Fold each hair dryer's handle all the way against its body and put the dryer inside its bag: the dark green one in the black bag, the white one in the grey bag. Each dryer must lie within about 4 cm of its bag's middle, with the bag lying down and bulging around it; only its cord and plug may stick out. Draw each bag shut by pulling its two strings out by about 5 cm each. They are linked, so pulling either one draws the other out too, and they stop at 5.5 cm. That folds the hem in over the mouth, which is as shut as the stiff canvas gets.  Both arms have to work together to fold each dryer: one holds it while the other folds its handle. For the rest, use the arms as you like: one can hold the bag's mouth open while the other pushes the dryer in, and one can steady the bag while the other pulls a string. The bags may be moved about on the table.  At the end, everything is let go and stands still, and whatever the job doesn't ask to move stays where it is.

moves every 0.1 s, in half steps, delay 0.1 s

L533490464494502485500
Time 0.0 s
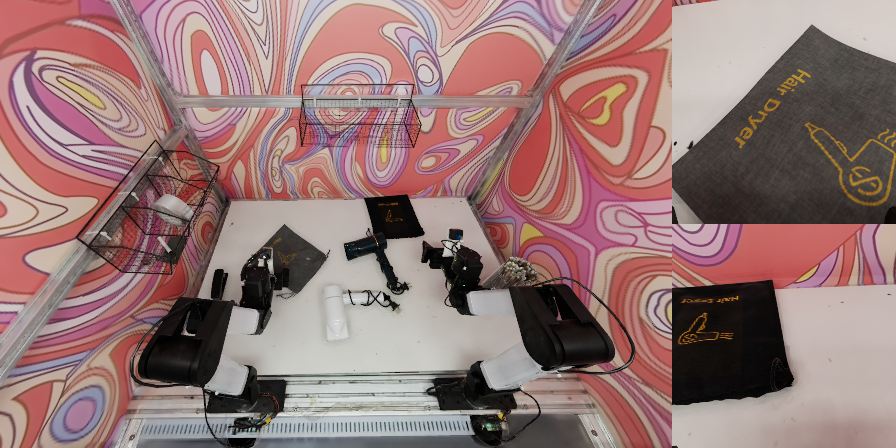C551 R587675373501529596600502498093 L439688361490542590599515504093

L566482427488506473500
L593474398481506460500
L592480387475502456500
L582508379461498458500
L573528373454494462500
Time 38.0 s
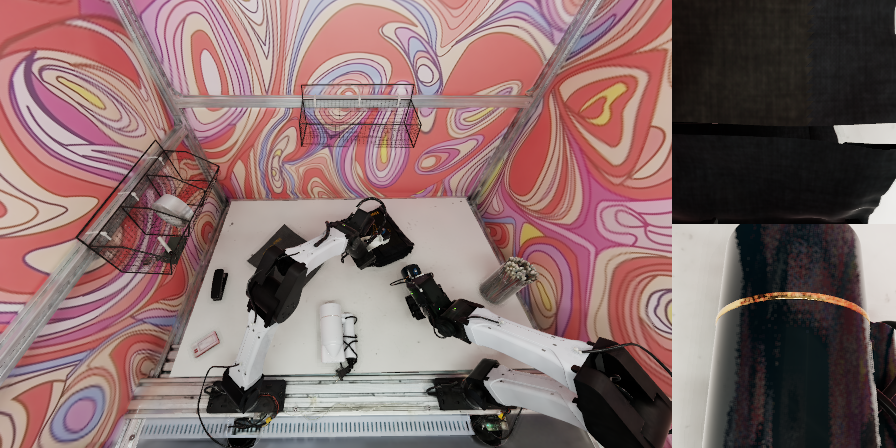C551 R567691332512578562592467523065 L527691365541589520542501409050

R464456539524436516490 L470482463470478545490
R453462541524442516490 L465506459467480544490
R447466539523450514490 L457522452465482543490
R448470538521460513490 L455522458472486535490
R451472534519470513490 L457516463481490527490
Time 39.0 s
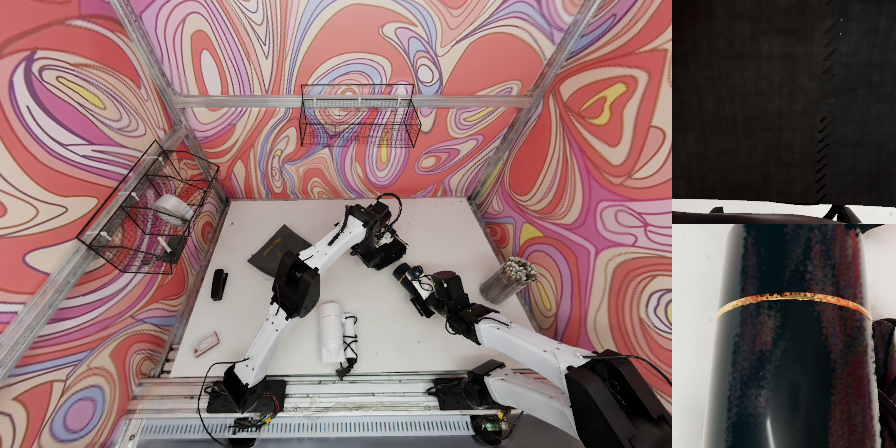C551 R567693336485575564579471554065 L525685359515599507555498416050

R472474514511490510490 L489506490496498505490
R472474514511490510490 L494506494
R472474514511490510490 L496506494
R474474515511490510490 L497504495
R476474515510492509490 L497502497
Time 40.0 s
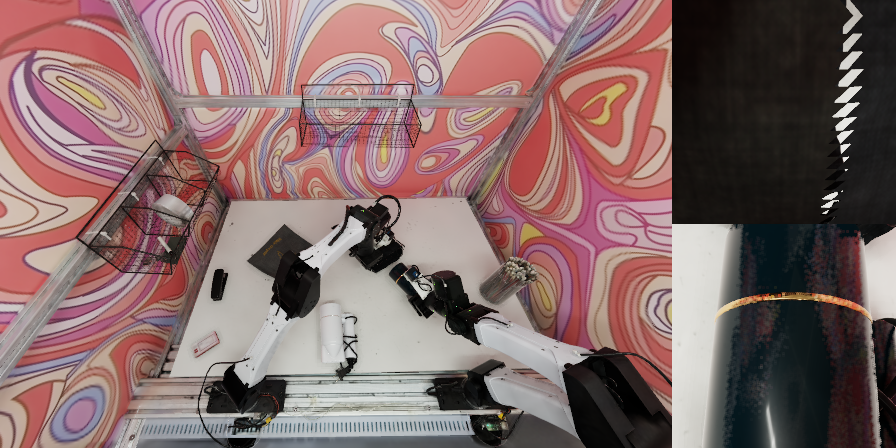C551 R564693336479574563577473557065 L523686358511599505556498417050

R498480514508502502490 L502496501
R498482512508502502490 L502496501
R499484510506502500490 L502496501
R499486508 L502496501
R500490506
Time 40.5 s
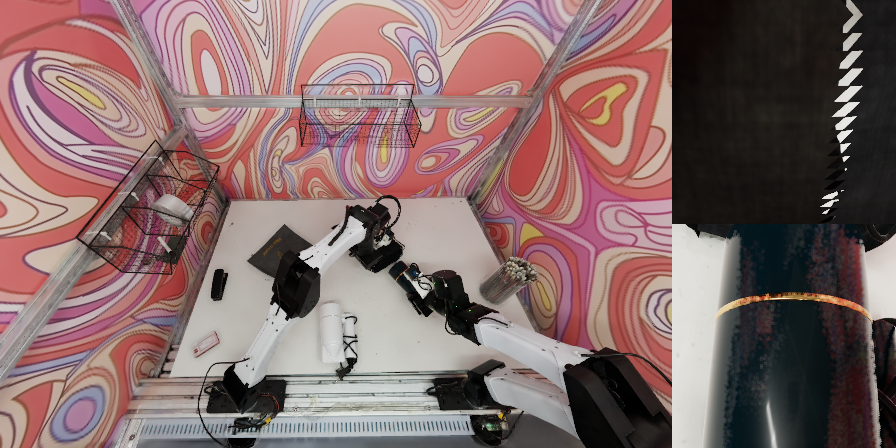C551 R563692337478573565577472557065 L523686358511599505556498417050

R500492506 L502496501
R503494505 L502496501
R503496503 L502496501
L502496501
hold
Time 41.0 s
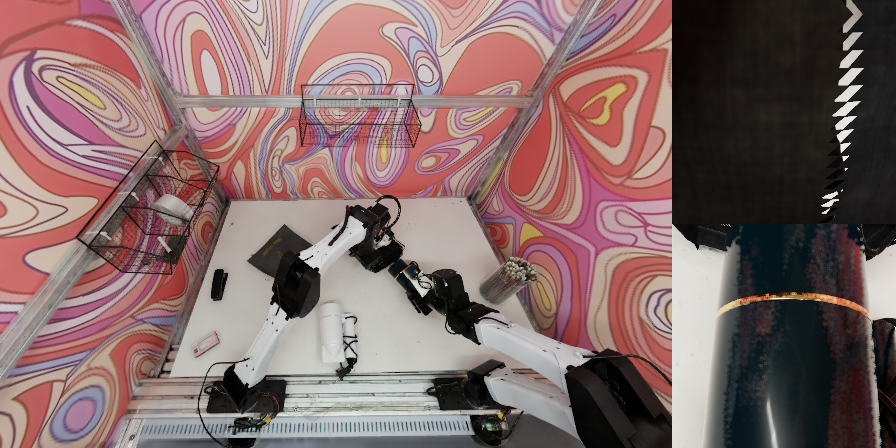C551 R563690338478571566578472556065 L523686358511599505556498417050

L502496501
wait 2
L514496490
L528496478
L540496467
L549496461
L545496466
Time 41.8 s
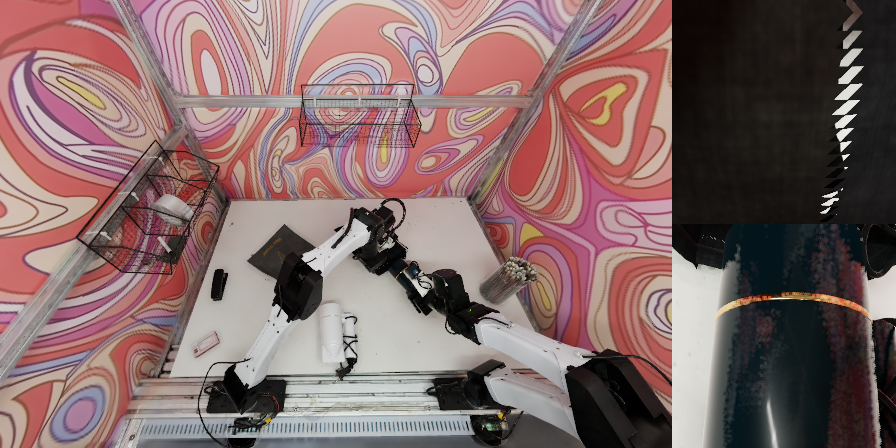C551 R563690338478571567578471556065 L525686355511599505555498417050

L537496476
L530496487
L523498495
L523502495
L521504499
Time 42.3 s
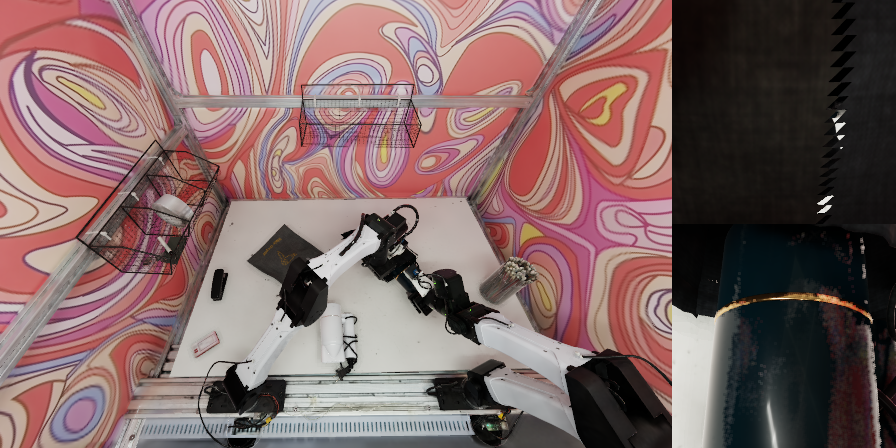C551 R563691338479572566578471556065 L532685348511599505555498417050

L522506497
L525506495
L525512495
L520516496
L516518501
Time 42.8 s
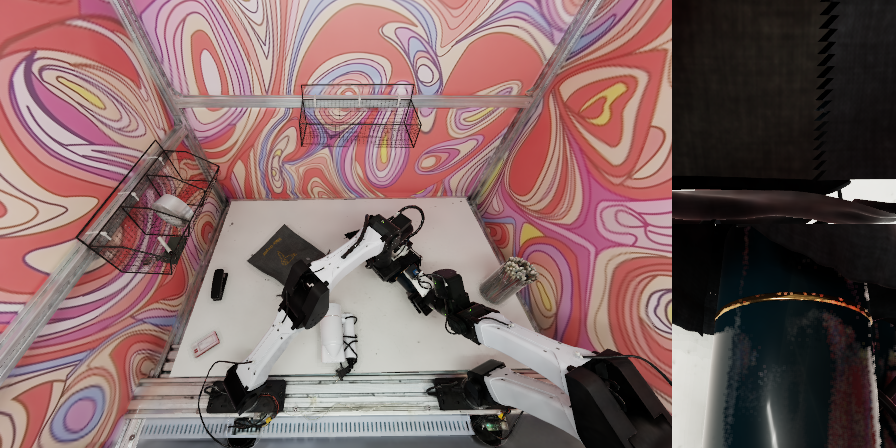C551 R563691338479572566578471556065 L535683346512599505555498416050

L511520506
L508520509
L508520509
L508520509
L508520509
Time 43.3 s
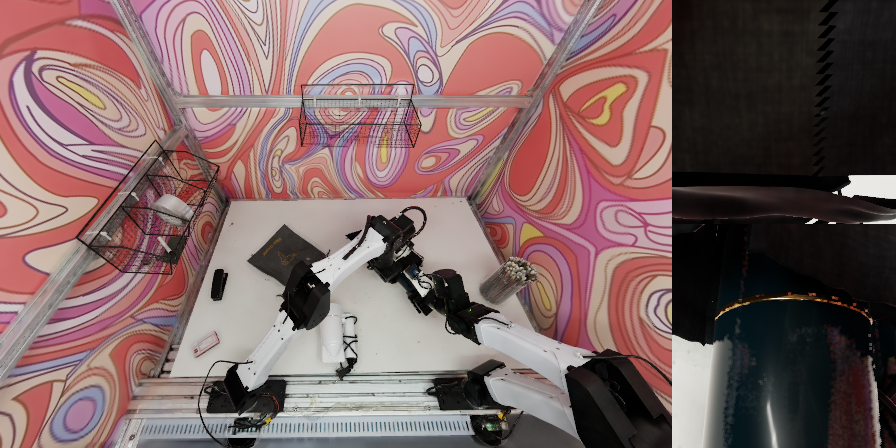C551 R563691338479572566578471556065 L536683345512599505555498417050

L506518508
L503512505
L503502505
L503496503
L501496503
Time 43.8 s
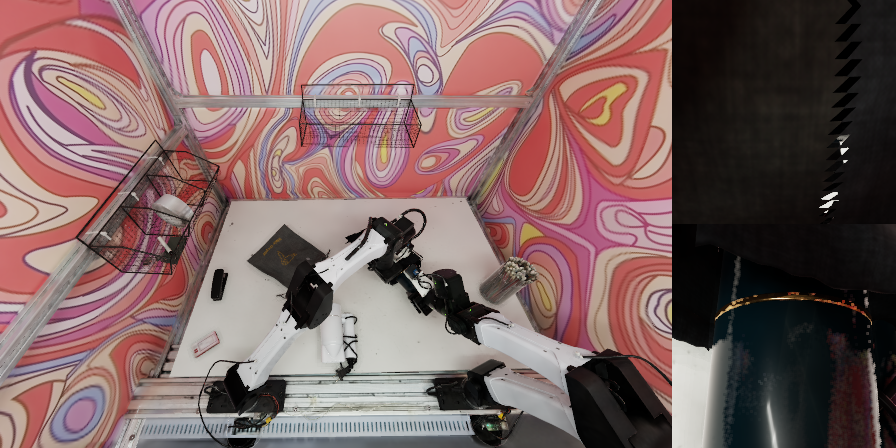C551 R563691338479572566578471556065 L536686345511599504555497417050

L501496503
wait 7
R500514500
R501526498
R501528496
R504532489
R505530485494500498516
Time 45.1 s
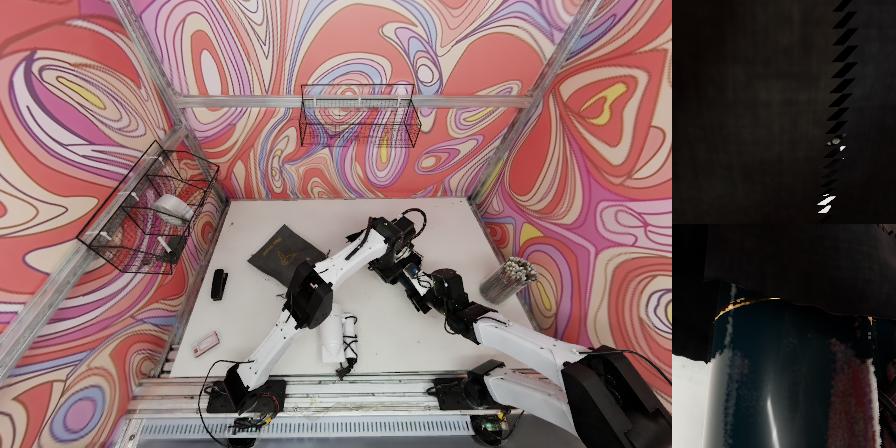C551 R563690340478569569578470555065 L536686346512599505555498417050

R507528485492500498516
R508530484492500498512
R511544472485500495500
R511552466479500493500
R511550468479500493500
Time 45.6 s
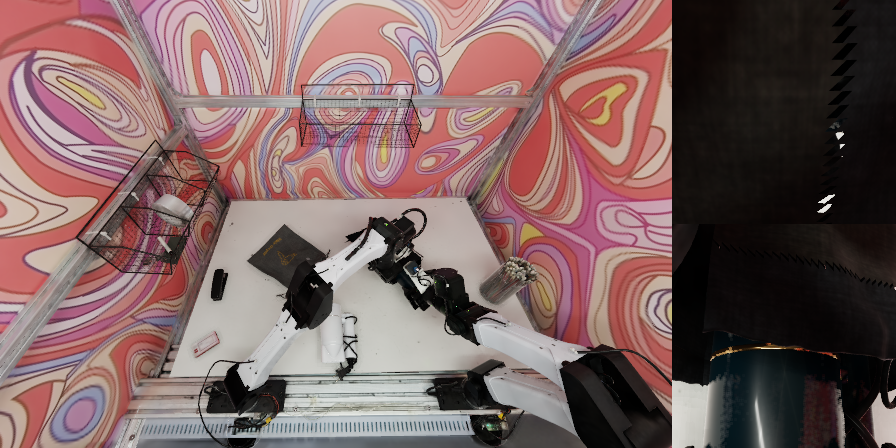C551 R562688342476565572579469554079 L536686346511599505555498417050

R516508451483500494500
R521466435487500496500
R528436427488506504500
R531436426483514513500
R535466432465528531500
